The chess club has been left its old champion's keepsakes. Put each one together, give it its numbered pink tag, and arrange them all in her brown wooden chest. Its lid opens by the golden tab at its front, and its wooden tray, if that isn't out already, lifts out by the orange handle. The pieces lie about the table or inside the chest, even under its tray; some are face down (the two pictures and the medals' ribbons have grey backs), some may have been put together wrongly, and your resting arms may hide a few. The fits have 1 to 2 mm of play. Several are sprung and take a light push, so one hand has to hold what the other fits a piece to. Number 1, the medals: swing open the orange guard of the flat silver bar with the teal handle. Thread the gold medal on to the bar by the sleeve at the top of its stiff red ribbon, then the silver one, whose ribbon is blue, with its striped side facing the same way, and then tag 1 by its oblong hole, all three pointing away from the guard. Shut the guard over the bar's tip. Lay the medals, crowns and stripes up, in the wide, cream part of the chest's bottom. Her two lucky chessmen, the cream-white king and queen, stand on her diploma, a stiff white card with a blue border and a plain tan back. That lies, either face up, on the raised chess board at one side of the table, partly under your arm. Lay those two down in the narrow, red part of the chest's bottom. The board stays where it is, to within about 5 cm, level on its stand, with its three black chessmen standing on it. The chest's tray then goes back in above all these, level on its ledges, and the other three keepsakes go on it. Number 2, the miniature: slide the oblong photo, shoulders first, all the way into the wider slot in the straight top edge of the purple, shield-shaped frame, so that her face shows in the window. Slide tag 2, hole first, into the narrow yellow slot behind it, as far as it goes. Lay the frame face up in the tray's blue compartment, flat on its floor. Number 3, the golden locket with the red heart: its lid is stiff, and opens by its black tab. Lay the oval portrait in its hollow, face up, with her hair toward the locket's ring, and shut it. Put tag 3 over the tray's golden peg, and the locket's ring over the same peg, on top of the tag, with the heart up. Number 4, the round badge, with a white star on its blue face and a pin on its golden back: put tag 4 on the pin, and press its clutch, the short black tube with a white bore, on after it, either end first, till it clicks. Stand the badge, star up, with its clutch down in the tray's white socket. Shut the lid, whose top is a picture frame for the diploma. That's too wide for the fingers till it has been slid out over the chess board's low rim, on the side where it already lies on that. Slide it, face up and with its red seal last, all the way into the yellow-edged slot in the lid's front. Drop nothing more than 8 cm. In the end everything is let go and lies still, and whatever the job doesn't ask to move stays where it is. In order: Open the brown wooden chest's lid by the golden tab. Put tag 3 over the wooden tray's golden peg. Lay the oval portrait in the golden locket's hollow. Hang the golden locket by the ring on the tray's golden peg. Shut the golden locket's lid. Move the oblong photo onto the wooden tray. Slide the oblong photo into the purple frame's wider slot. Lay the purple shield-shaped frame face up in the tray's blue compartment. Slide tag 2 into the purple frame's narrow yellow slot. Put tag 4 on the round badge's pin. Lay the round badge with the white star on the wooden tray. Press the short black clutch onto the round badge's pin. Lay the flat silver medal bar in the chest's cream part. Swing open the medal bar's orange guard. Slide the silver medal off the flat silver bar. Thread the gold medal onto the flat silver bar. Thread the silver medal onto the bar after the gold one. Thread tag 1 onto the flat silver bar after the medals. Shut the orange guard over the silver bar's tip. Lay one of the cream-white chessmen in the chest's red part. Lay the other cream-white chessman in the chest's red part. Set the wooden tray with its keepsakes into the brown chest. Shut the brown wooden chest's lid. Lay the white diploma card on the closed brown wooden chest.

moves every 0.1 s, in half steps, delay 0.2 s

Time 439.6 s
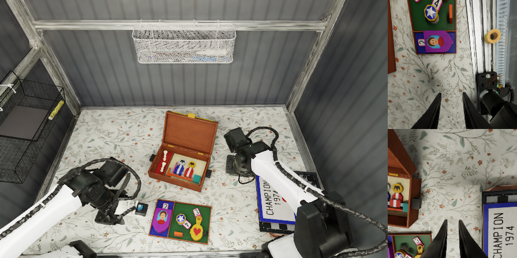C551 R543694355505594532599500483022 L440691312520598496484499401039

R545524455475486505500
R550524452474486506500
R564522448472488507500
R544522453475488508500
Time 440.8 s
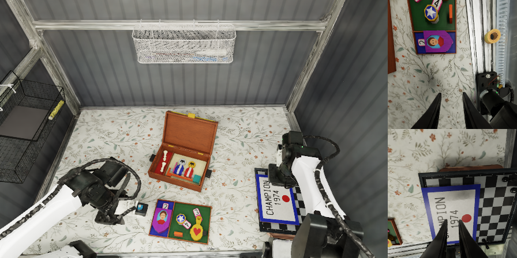C551 R578693341507599514599496484022 L440691312520598496484499401039

R526508469480486517500
R518514471478486518500
R518514471480490517500
R511514475482490517500
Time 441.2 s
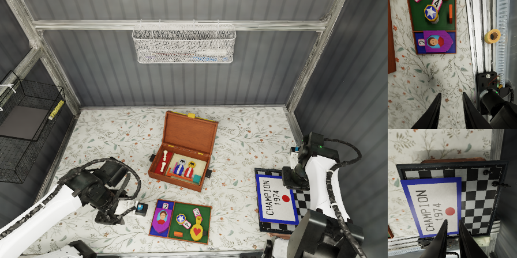C551 R587691336507599510599495485022 L440691312520598496484499401039

R507512480484490516500
R502512485484492516500
R499514487486494515500
R499514487486494515500
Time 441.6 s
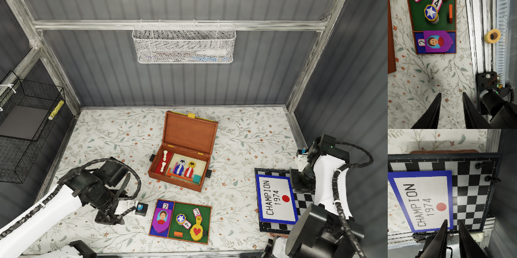C551 R592690333506600506599495487022 L440691312520598496484499401039

R501516486486496515500
R501514486486496515500
R497516488488496514500
R492516491489496516500
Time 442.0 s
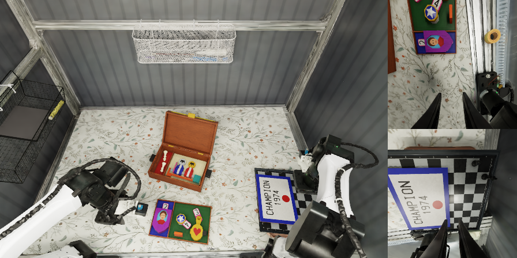C551 R594690332505600504599495488022 L440691312520598496484499401039

R489516493489496516500
R488516495490496515500
R486516496490498515500
R486516496490498515500
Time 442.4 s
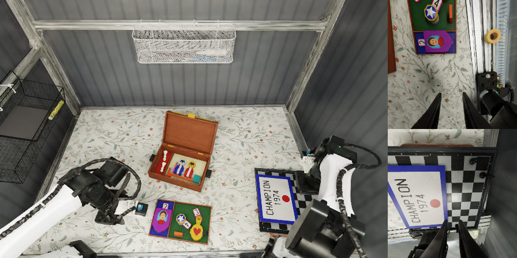C551 R595689331505600503599495489022 L440691312520598496484499401039

R486514496492498514500
R489508497496500509500
R490502499499500505500
R494500501
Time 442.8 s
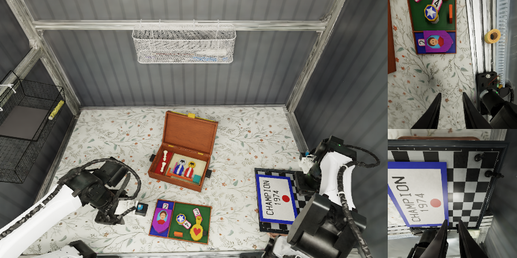C551 R594692330501600499599499489022 L440691312520598496484499401039

hold
hold
hold
hold
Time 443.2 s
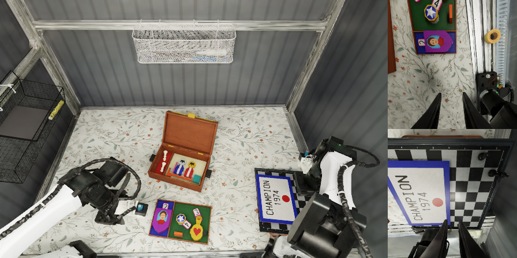C551 R593691330499600499599501489022 L440691312520598496484499401039

R504518502500500500495 L523508496501500502495
R508536505500500500495 L546518491501500506495
R508546505500500500495 L570526489502498511500
R505552501500500500495 L578532494503492512500
R504544500502500499495 L570528500506488510500
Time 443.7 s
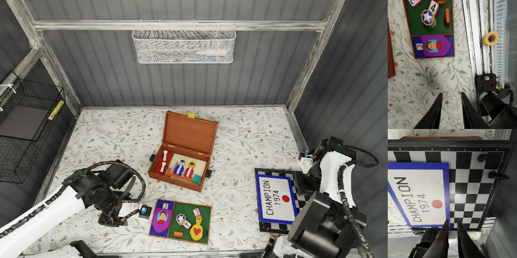C551 R594694331499600498599501489017 L446693309518598494479498402035

R505540501503500498495 L575524505510486508500
R503540501502500499495 L581516508511486507500
R503538501502500499495 L580514506510488506500
R502534499500500500495 L583518507509488507500
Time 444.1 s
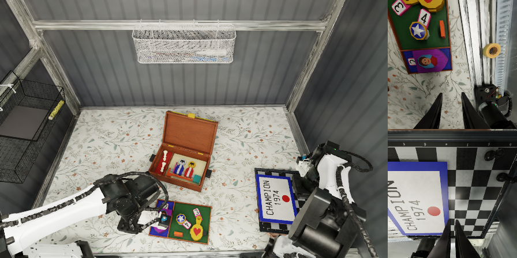C551 R594699331499600499599501489007 L457699306510599494479496402035

R502530499 L584518504510488506500
R502524499 L578518503509490507500
R500524496 L579520500510490508500
R500526496 L579520500508490509500
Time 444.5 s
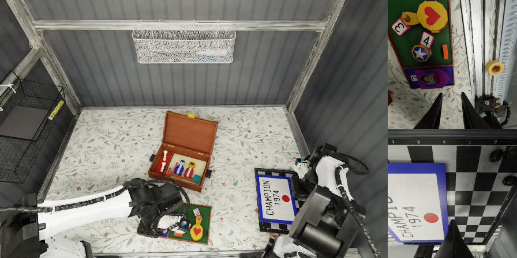C551 R594703332499600499599501489000 L471703305505600496480497402035

R499526494 L576520499508492509500
R499522494 L548512502508492505500
R499516494 L519502505505494501500
R488512495 L501496506505494501500
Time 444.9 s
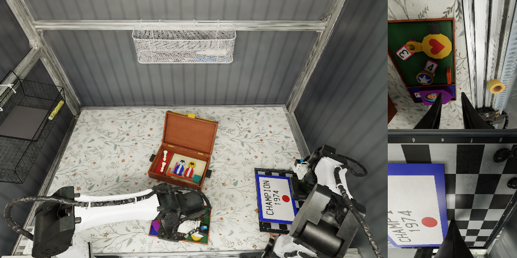C551 R594705332499600499599501489000 L482707304501600497481498402035

R478512494 L501494506504496500500
R470510497 L501494506
R465506500 L501494506
R461506500 L500494504
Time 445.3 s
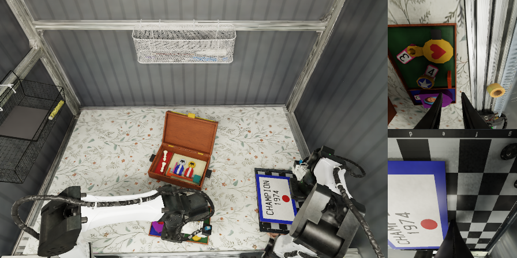C551 R593706332499600499599500490000 L482707304500600498483498401035

R459506497 L502494503
R457506495 L501494502
R457504495 L501496502
R457504495
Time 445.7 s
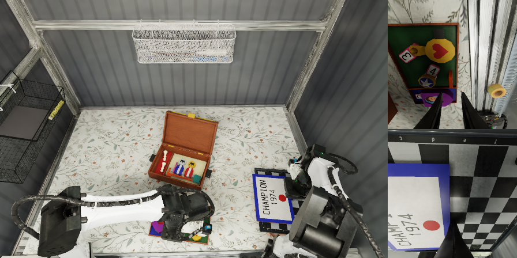C551 R589706333501600499600499491000 L483707305500600500484500401035

R456504493
R467504492
R478504490
R488496488
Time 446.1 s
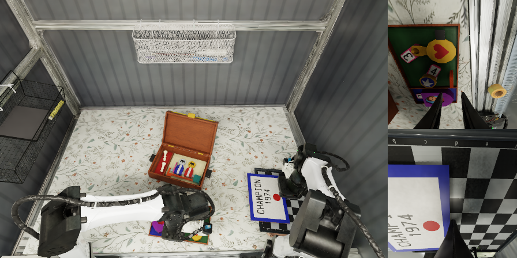C551 R584706334501600499600499491000 L483707305500600500484500401035

R493488488
R493470488
R497454490
R498446497
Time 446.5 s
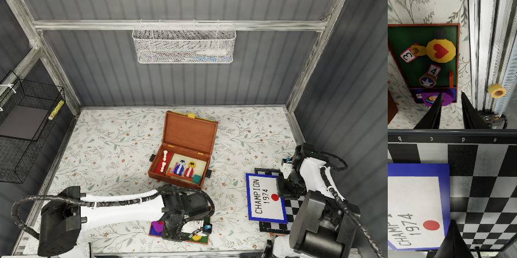C551 R583705332499600497599501490000 L483707305500600500484500401035

R499448498
R497458495
R496466493
R497468495
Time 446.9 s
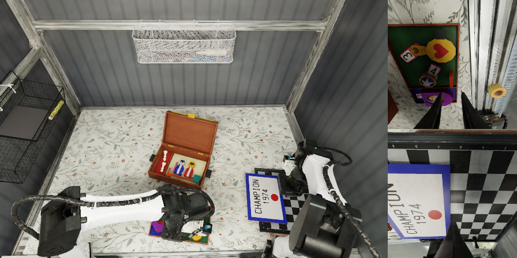C551 R583699333499600498599501490000 L483707305500600500484500401035

R497468495
R498468497
R498468497
R499474498
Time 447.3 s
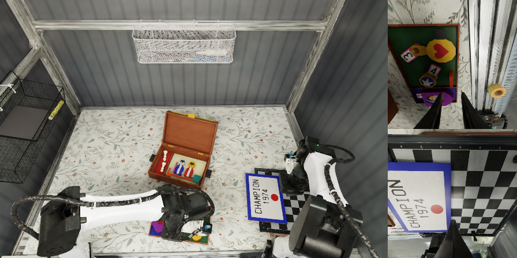C551 R583696333499600497599501490000 L483707305500600500484500401035

R499480498
R499484498
R499486498
R500486500
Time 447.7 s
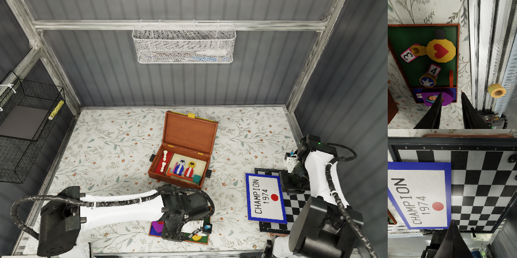C551 R582694332498600497599501490000 L483707305500600500484500401035

R500488500
R500492500
hold
hold
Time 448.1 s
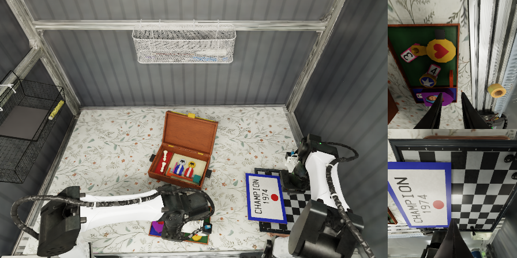C551 R582693332499600499599501490000 L483707305500600500484500401035

hold
hold
L502512499499498503488
L504526500499496503488
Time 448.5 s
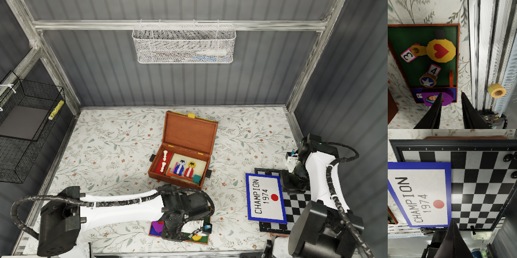C551 R582692332499600499599501489000 L483707305500600500484500401035

L505534501499496503494
L505542501
L500550500499496505500
L495552499500496507500
